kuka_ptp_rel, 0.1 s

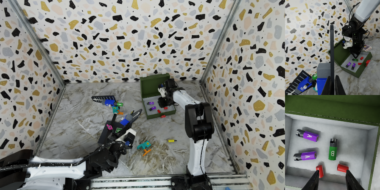R joints 9 119 88 -37 -7 -10, 473 -213 78, 38 17 -91, 35 -94 -3, 45. L joints -77 74 30 51 -51 37, 202 1 281, 90 -43 8, -34 -78 -52, 5. Camera -119 -55 884, 64 -2 -77, -3 -100 0

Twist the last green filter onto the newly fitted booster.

R: PTP_REL {A1 0.06, A2 0.02, A3 0.04, A4 0.01, A5 0.14, A6 -0.01}
R: GRIP(44.0)
L: PTP_REL {A1 -0.56, A2 0.84, A3 0.77, A4 2.33, A5 -1.32, A6 -1.88}
L: GRIP(0.0)
